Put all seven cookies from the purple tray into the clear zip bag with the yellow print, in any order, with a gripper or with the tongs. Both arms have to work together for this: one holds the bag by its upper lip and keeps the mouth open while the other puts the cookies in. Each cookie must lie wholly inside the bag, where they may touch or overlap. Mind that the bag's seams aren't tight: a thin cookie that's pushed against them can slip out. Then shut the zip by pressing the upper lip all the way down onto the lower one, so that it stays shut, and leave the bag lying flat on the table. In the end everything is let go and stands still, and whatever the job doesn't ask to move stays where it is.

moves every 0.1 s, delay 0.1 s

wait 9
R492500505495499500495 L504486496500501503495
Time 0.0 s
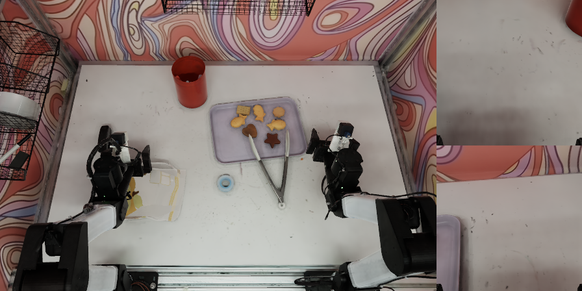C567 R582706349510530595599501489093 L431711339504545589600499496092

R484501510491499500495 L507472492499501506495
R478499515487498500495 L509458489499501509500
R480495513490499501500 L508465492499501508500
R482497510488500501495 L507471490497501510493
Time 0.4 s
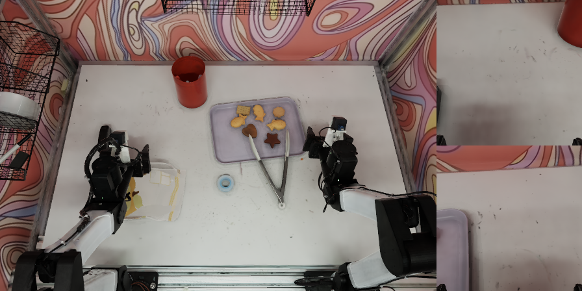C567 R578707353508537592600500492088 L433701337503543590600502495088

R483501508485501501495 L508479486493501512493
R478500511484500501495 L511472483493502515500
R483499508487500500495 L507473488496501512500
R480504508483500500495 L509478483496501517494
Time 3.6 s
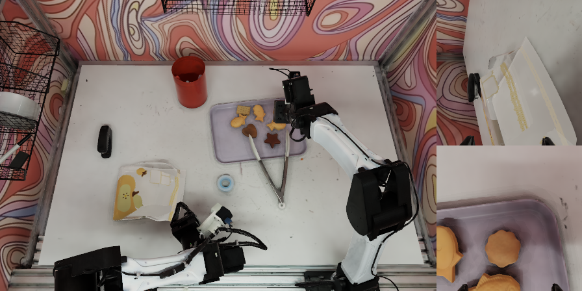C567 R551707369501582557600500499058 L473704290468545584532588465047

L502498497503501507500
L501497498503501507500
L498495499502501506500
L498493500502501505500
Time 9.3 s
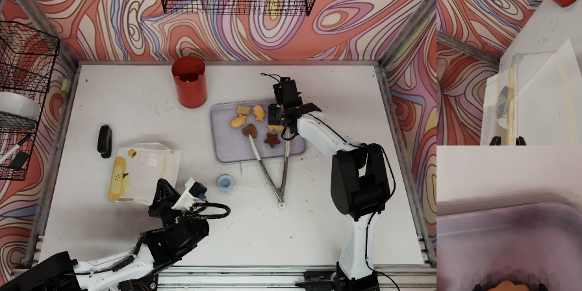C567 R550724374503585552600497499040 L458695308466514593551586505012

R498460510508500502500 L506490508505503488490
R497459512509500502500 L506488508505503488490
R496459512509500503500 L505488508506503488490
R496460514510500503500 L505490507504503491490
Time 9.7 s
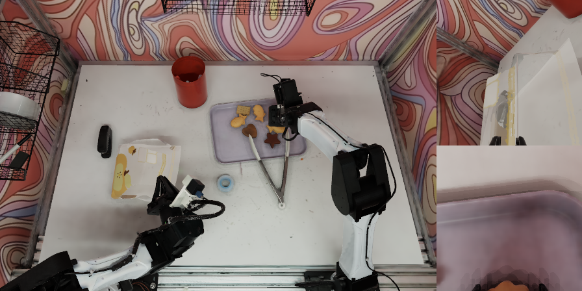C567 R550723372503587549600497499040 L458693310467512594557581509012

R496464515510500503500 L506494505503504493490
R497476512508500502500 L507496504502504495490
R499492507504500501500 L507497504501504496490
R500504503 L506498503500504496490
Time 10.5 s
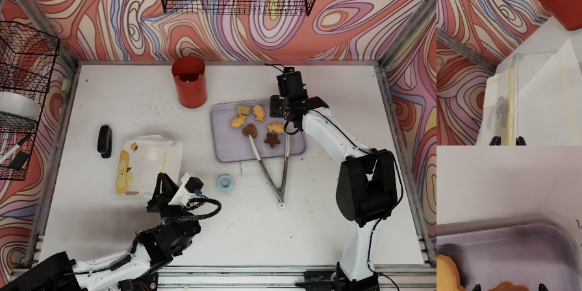C567 R549712377501582558600500499040 L459691311470512595562578510012

R501508498
R501508498
R501508498
R501508498
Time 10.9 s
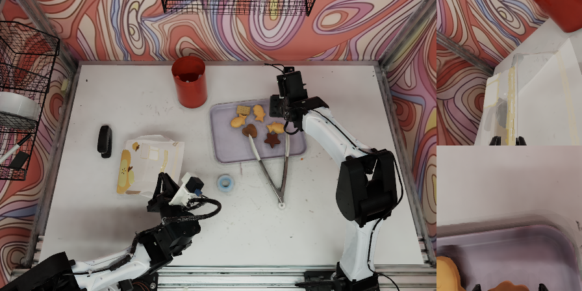C567 R549712377500581558600500499040 L459691311471512595563577509012

R501508498
R500507498
R501506498
R501504498
R501502498
hold
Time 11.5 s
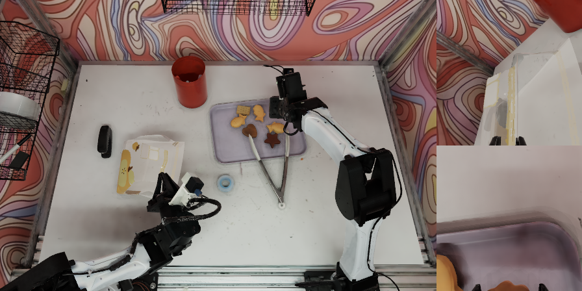C567 R549713376501582557600500499040 L459691311471512595563577510012

hold
hold
R489495491500494500500 L500500500500500498490
R477491481501487501500 L500500499499500497490
R475488480501485502500
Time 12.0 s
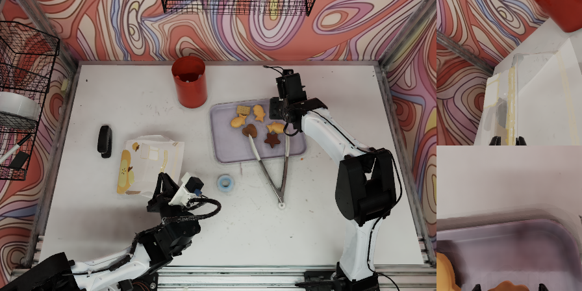C567 R549715375501583556600498501040 L459691311471512595564577510012

R465475478503481504500 L500501499498501498490
R460460481507478506500 L500504499497502498490
R466459485508481506500 L501504499497502499490
R464461482507480506500 L501503499497502498490
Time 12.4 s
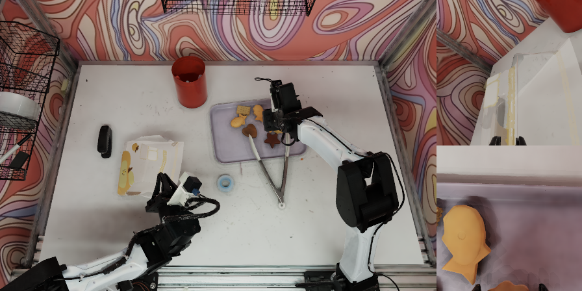C567 R541717367492585552598499517040 L459691310471514595566575509012

R463466480506478505500 L502503499497502497490
R469472482505481504500 L502502499497502497490
R466470478505479505500 L501503499497502497490
R464468476505477506500 L501504498497502497490
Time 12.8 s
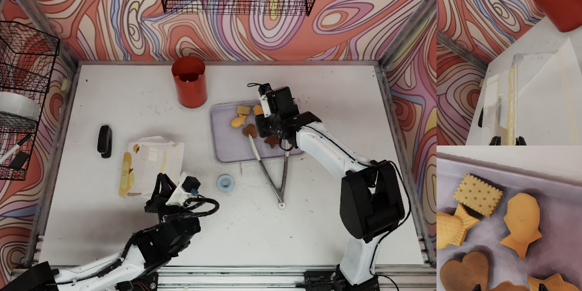C567 R533713361480584551594501535040 L459691310473517595568573507012

R470469481505481505500 L501504499497501498490
R466467479505479506500 L502503499
R464468475504477506500 L502502500
R471472478503481505500 L501502500
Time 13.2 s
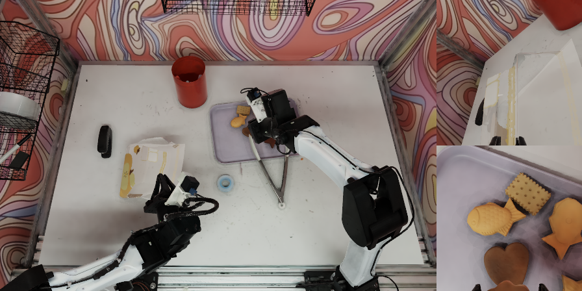C567 R525709356469582547586502552040 L459691310473519594570572505012

R468471473503479505500 L502502500
R466471469502477505500 L501502500
R472473474502481505500
R469471472502479505500
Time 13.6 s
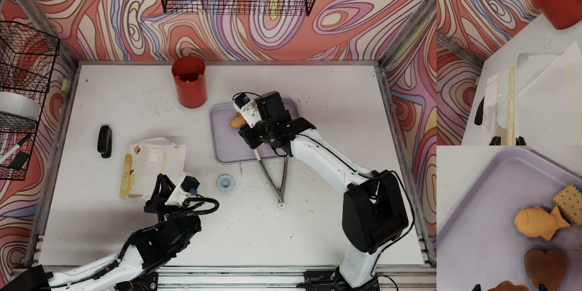C567 R516707350459582541574504567040 L459691310473520594569572505012

R467468470503477506500
R473468476503481505500
R468463474504479507500
R465459473504477507500
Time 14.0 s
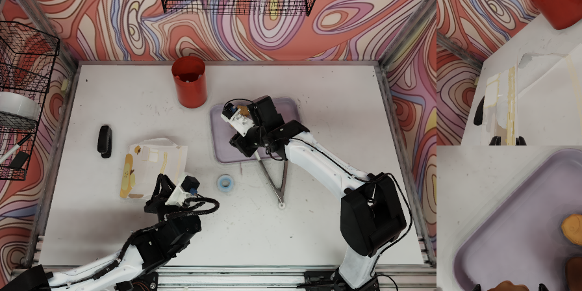C567 R509706342452582531561506579040 L459691310474520594570572504012

R470462478504481507500
R467462474504479507500
R466465470502477507500
R472469474502481506500
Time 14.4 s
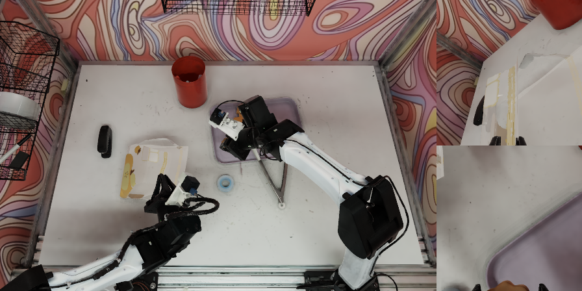C567 R501701337445580523545505589040 L459691310474520594570572504012

R469470472501480506500
R471476471500480505500
R472478471500480504500
R479484478499485504500
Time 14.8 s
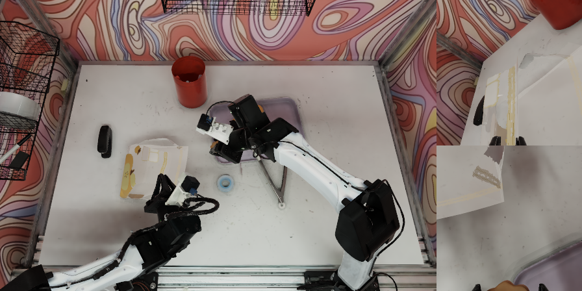C567 R492695331439578515528504596040 L459691310474520594570572504012

R483489479498487503500
R485490481497489503500
R483488482498489503500
R482486482498489503500
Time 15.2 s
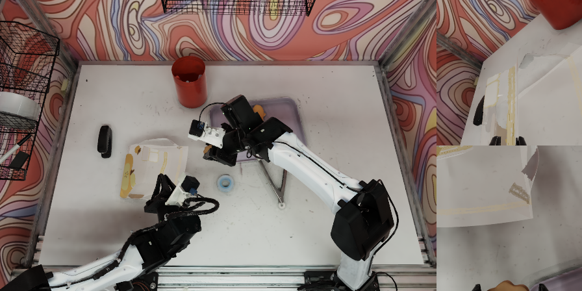C567 R488694327437577508518504598040 L459691310474520594570572504012

R484486483498490503500
R487488485498492503500
R489489485498492503500
R488489485498492503500
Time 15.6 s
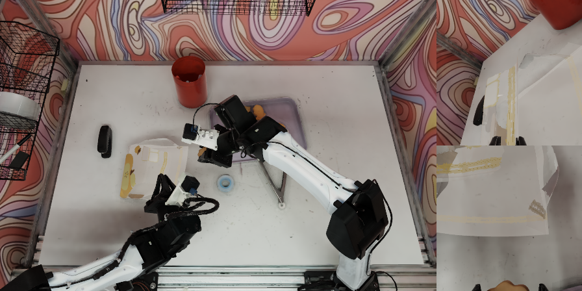C567 R485692324436577504511504599040 L459691310474520594570572504012

R488489486498492503500
R489489488498494503500
R492490489498495503500
R494491491498496503500
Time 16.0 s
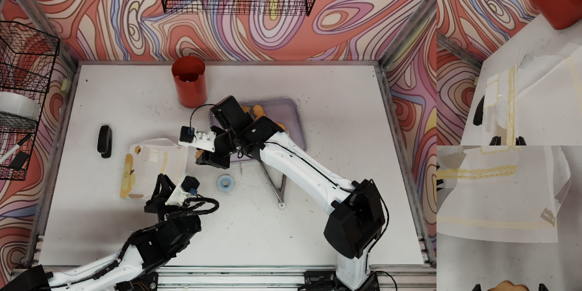C567 R483692322436577502507504600040 L459691310474520594570572504012

R494490492498497503500
R494490492498497503500
R494490492498497503500
R495491493498497503500
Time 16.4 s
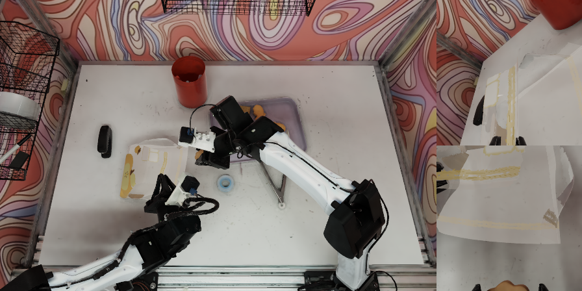C567 R483691322435576501506504600040 L459691310474520594570571504012

R496494495
R498497497
hold
hold
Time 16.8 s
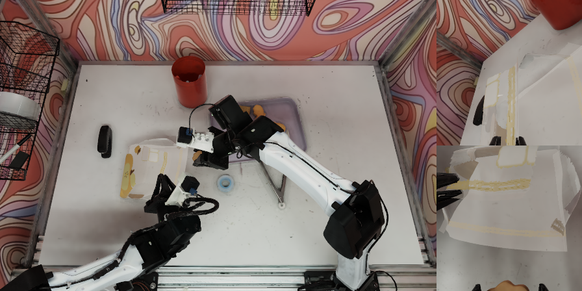C567 R481690320434575498504506600040 L459691310474520594570571504012

hold
hold
R489510500501502500500
R478520499
R473525499500503501500
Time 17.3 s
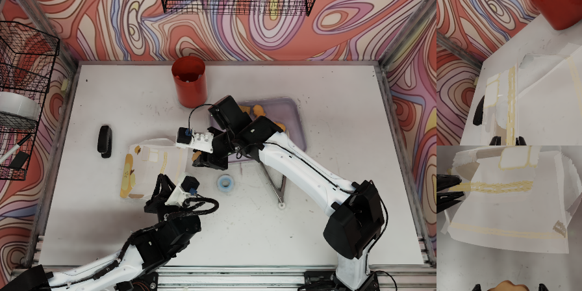C567 R480690320433574497503506600040 L459691310474520594570571504012

R470532503500505500500
R469532508500506500500
R477525511501506499500
R474520506502506500500
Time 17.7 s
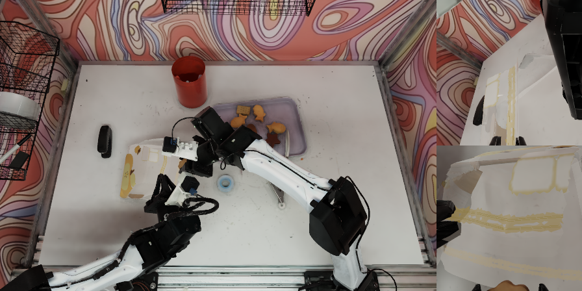C567 R471697317433574496502507600040 L459691310474520594570571504012

R470515500503506501500
R474508502503505501500
R480506505503505501500
R492503511502505500500
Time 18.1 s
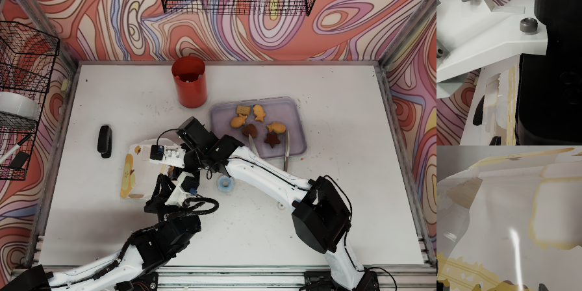C567 R462705315433574496502508600040 L459692310473520594570571505012

R497501510502505501500 L502499500
R498500509502504500514 L502499500
R499500507502504500514 L502499500
R498500506501503500509 L502499500
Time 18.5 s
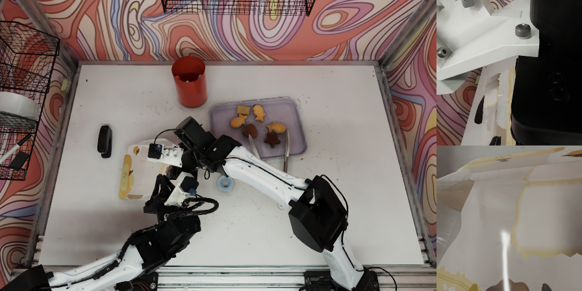C567 R461705317433575498504507600049 L458692310473520594569572505012

R497500503 L502499500
R497500503 L502499501
R497500502 L501499501
R510493506 L501499501
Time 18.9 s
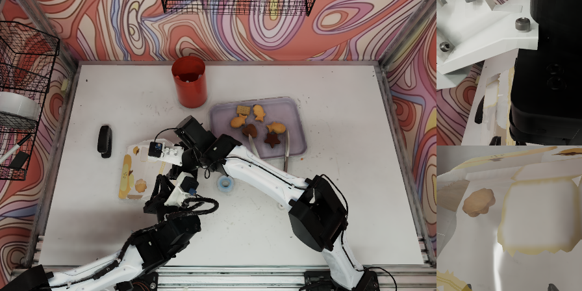C567 R461705317433575499506507600053 L458692310473520594569572505012

R523486510 L502499500
R528484511 L502498501
R539479506 L501499501
R549473502 L501498501
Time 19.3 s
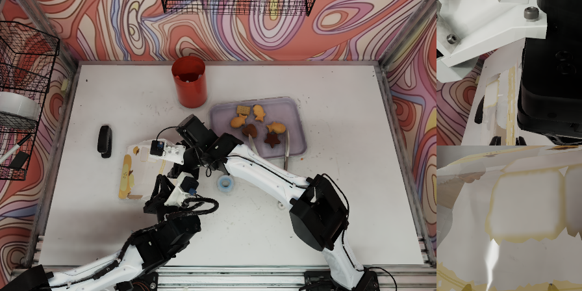C567 R463705319434575499507507600053 L458692310473520594569572505012

R552468496 L502498500
R553470500502501502500 L501498500
R552477503501502501500
R551485505500503500500
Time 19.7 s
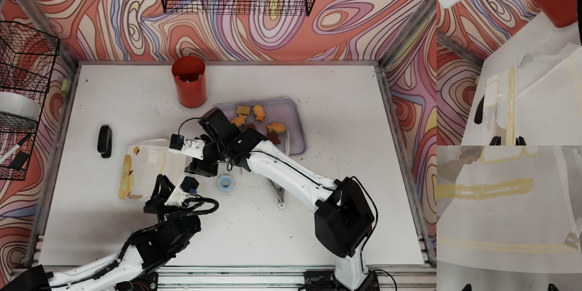C567 R477699320434575502510506599053 L458692310473520594569572505012

R547493513500507499500
R545498518500510498500
R543500522500512498500
R542499527501514498500
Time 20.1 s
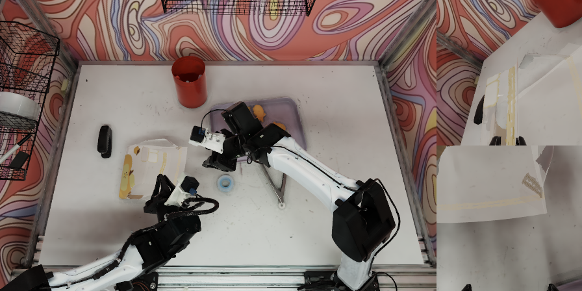C567 R489698325435576507518507598053 L459692310473520594569572504012

R544499530501515497500
R544498530502516497500
R544498530502517497500
R544500529501517497500
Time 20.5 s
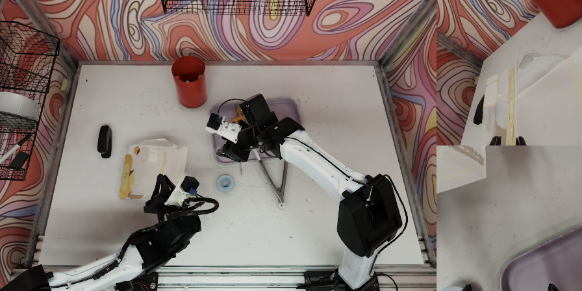C567 R500701335439577516532507594053 L459692310473520594569572504012

R544499529501517497500
R544499530501518497500
R544502530501518496500
R544504529500518496500
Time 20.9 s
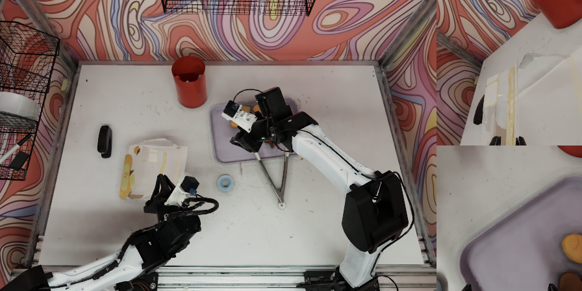C567 R511702345444579526548505588053 L459692310474520594570572504012

R544506530500518496500
R544508531500518496500
R541509531500517496500
R532507523499513496500
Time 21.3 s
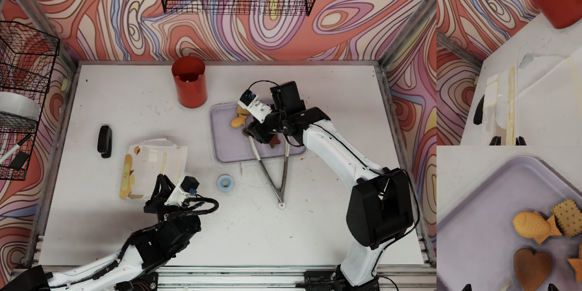C567 R523703353451580535562503578053 L459692310474520594570572504012

R528505520500511497500
R525503518500509497500
R525504516500509497500
R524504515499509497500
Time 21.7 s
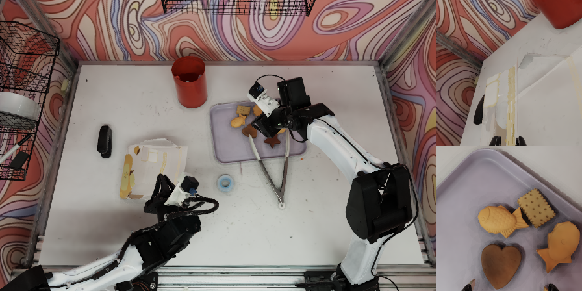C567 R528705359456581540569502572053 L459692310474520594570572504012

R523504512499508498500
R520503511499507498500
R519504509499506498500
R519503508499506498500
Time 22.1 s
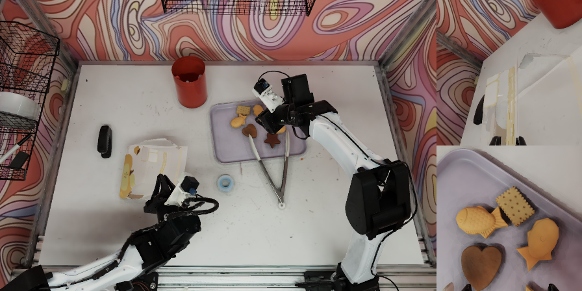C567 R532705362459581542573502568053 L459692310474520594570571504012

R519503508499505498500
R519503508499505498500
R516503506499504498500
R514503503499504498500
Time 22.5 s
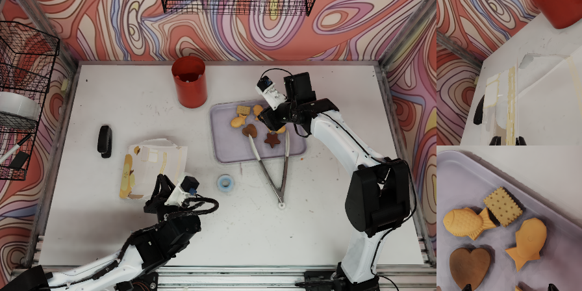C567 R534706365461581543575501566053 L459692310474520594570571504012

R512503501499503498500
R512502501499503498500
R511502501499502498500
R511502501
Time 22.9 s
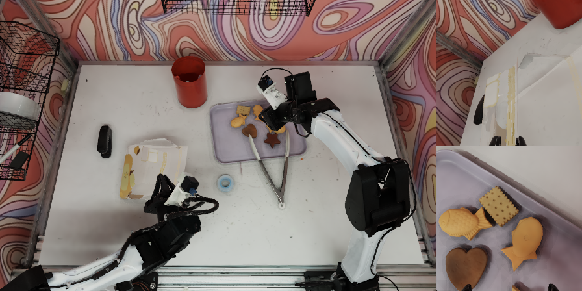C567 R535706365462581544576501565053 L459692310474520594570571504012

R510502500
R508502499
R504501498
R501501498
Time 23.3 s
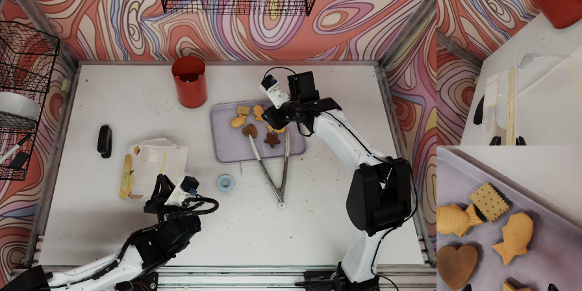C567 R537706366463582544578501563053 L459692310474520594570571504012

R500501498
hold
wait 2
R493510509500497500500 L499500501499501500490
R487520518500494500500 L498500502498501499490
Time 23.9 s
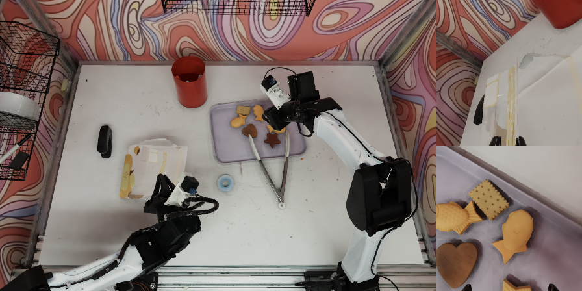C567 R538707366464582544577501563053 L459692310474520594570571504012

R484523522500493500500 L499501502497502499490
R484528518500493501500 L498502503495502499490
R485526515500493502500 L497504504494502499490
R487524512502495502500 L496504504493503499490
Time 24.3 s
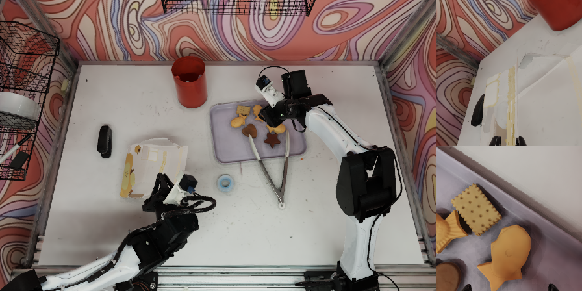C567 R536716371464584541575500566053 L458691311475522594572569502012

R488524511503496503500 L496505503493503499490
R490522506502497503500 L496507502492503500490
R491522503502497503500 L497508502492503500490
R493520499 L497509501493503501490
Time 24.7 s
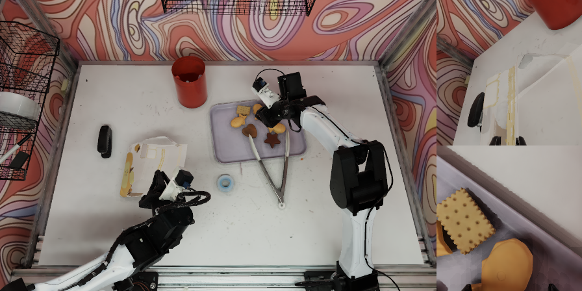C567 R534721375462583542573499568053 L457690312478527594574567498012

R495519496 L498509500494502501490
R496519495497499500495 L499509499496502502490
R497519494497499500495 L499509499496501502490
R498519493496499499495 L499509498496501502490
